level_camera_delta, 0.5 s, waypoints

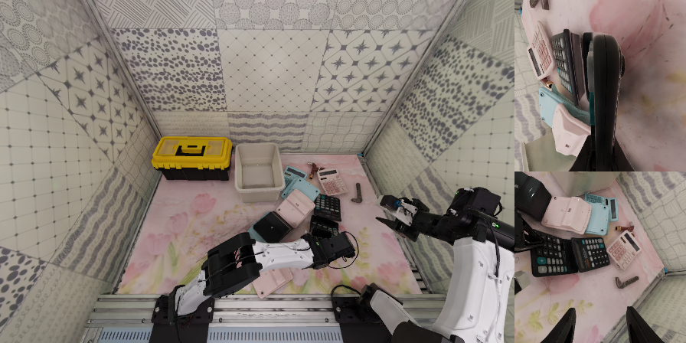R 395 525 270, -33 69 64, 50 -45 74, 50. L 242 724 282, 27 68 68, -23 73 -64, 15. Camera 799, 0 77 63, 100 0 0

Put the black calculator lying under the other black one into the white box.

R496504497494507506499 L454407473511499508485
